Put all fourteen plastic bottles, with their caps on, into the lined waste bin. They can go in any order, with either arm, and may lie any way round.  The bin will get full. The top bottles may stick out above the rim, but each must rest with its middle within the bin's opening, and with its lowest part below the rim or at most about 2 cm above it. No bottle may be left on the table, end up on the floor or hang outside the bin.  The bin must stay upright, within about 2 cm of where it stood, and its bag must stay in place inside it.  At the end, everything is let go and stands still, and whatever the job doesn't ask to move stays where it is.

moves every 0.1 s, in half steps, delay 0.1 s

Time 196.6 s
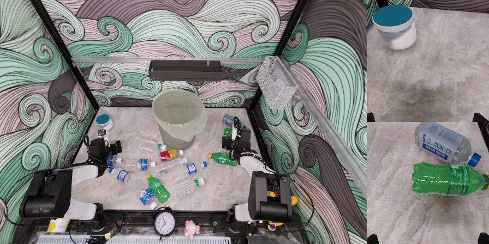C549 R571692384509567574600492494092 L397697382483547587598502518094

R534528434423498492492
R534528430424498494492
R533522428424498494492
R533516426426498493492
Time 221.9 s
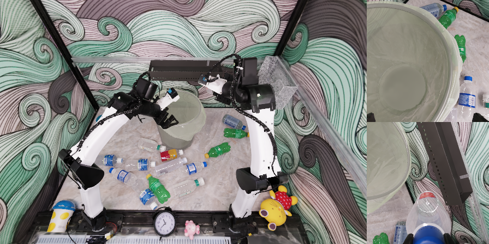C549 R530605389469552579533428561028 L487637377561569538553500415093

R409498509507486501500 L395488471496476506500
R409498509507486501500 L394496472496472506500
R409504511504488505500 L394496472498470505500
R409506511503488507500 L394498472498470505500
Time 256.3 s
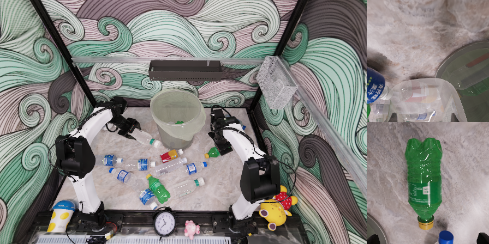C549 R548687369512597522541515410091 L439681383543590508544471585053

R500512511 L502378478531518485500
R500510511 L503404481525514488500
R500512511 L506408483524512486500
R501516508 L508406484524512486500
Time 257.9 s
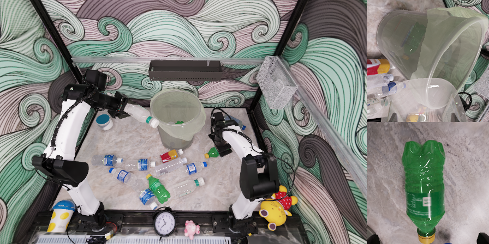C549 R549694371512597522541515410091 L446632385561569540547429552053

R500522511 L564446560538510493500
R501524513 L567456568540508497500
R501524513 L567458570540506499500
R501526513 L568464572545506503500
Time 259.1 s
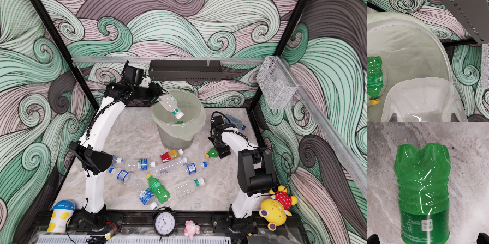C549 R551703373512597521541514410091 L479633406562557554566425505053

R501526513 L567524537546520533500
R501524513 L561534529541522533500
R501524513 L558540526538522534500
R501522513 L552550522533524534500
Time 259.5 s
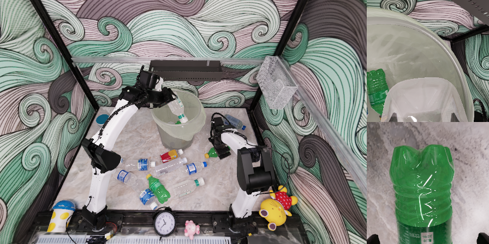C549 R551706374512597521541514410091 L489640408559559556577437486053

R501524513502496499500 L551564520527524534500
R500522511 L545560516523522530500
R500520511 L543564510518522529500
R500520511 L541564505517522530500
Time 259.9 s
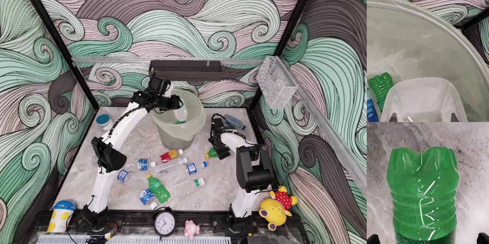C549 R551709375512597522542515410091 L496652409555565553584453471053

R500518511 L538566502514522529500
R500516506 L528544504511516521500
R500514506 L519534503509512516500
R500512506 L513524505509510511500
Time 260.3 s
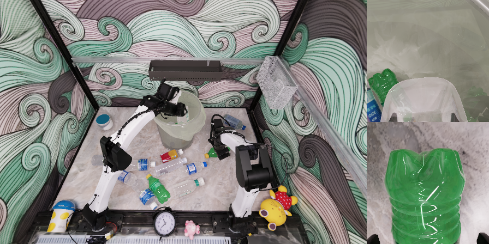C549 R551710375512597522542515411091 L500662408551571548586463463053

R500512506 L512526504506508510500
R500512506 L514532503504508509500
R500512504 L516538502502506510500
R500512504 L514536503501506508500
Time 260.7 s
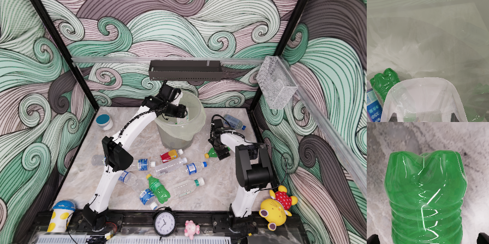C549 R552711376512597522542515411091 L501666407549573547586468460053

R500512504 L512530504503506507500
R500510504 L512522504504506505500
R500510504 L512520504504504505500
R500512504500496500494 L514522503504504505514
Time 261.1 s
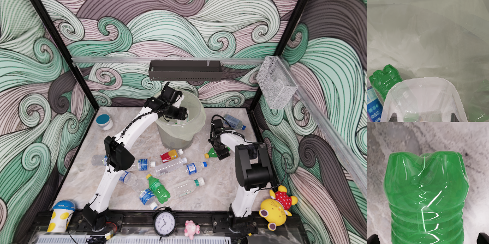C549 R552712376512597522542515411091 L501669407548575545586470460053

R500516504500496500494 L514522503504504505514
R501514502500498500488 L512522504503504503510
R499508503500498500488 L511520506
R500504504500498500488 L509516507
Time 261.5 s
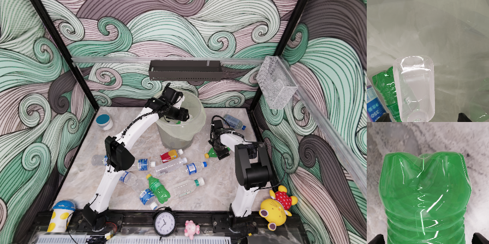C549 R552713376512597522543515411079 L501671406547576544586470459066

R500504504500498500488 L512506508506502500500
R500504504500498500488 L512506508506502500500
R500502504500500500488 L509500507506502500500
R499500503500500500488 L509498505
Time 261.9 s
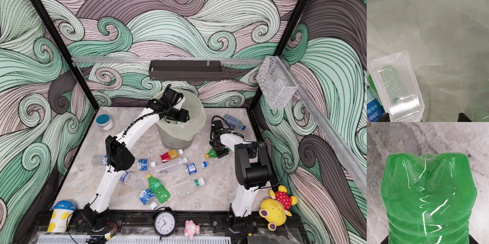C549 R552714376512597522543515411062 L502672407547576545586471459066

R499498503500500500488 L504498505
R499498503500500500488
R499498503500500500494
R499498503500500500494
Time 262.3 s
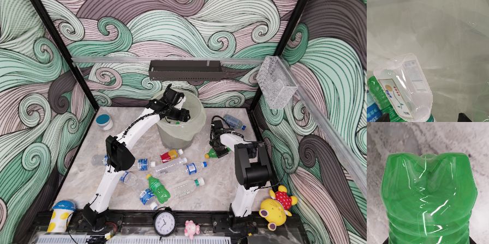C549 R552714376512597522543515411059 L503672407548575546586472457066

R499498503500500500494
R499498503500500500504
R498482501 L495472504506500498500
R497464499 L489440509512502493500
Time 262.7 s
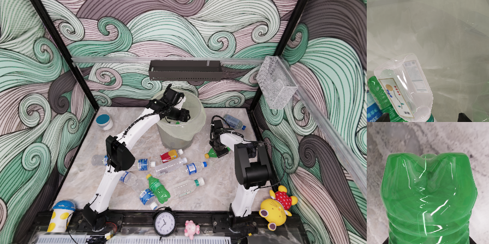C549 R552714376512597522544515411059 L503672407547575546586472457066

R497452497503498501500 L485410511521506489500
R496444495 L480394508526508489500
R495438493503496503500 L476372505531510487500
R494442496505496502500 L476372504530508488500
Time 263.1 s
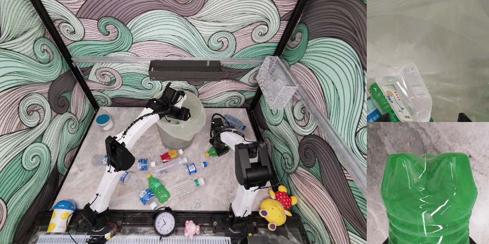C549 R551709377512597521544514411059 L503667409550571549584474452066

R492426497508494503500 L463346485535514490527
R491414495508492503500 L454328467539520495527
R493426494508494503500 L460354466533518495514
R492418497510492504500 L447360450529520501500
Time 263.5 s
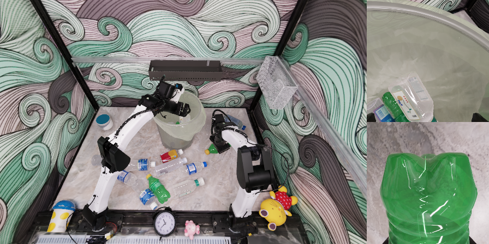C549 R551700378509596525546518413059 L499650408554563556580481444093

R490416491509490505500 L436384433523524508500
R489404494510488504500 L428412424515524515500
R488392496513486505500 L423424417512524519500
R487390495515484505500 L423434417509524518500
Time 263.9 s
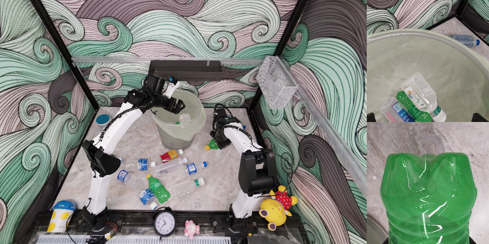C549 R549691379507596528548522415059 L492639402556561557576490436093

R487394490515484505500 L421450413508524519500
R487398488513484505500 L420462414504522520500
R485398489515484505500 L420474414502522521500
R483396490516482507500 L420480416502522521500
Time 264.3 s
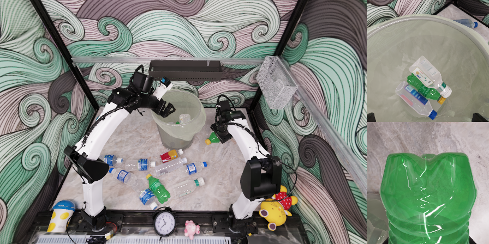C549 R548677380502594535553528420059 L481634392554565553570501428093

R481396490517482506500 L420492414500522522500
R478396489519482505500 L422504415498524522500
R477396490519482505500 L427514417496526521500
R477400490519482505500 L433522420496526521500
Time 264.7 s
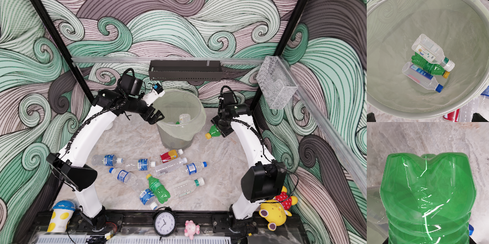C549 R546663381497591542558536427059 L470635382550572548562509422093

R472400494522480506500 L439538425493528520500
R464404497522480506500 L445546429491528521500
R461410499522478506500 L451550434490528519500
R454416504522478506500 L458554439490528519500
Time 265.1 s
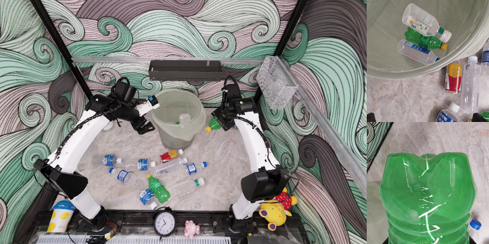C549 R543649382491586551562544435059 L461644374544581539551513415093

R450428510520478507500 L461556440488528518500
R447436513519480505500 L461556442489528515500
R446446516517480504500 L462556444489528515500
R450452516517482504500 L463558446488528513500
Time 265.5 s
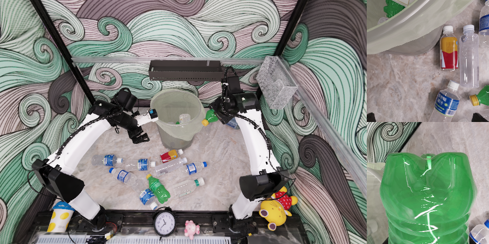C549 R535636385483579559566553447059 L455659367537590525537511408093

R452456515517482504500 L466554449488528513500
R455462516515484505500 L467558451488526513500
R455464516514486503500 L465558452488526513500
R459468517514486503500 L467556455490524513500
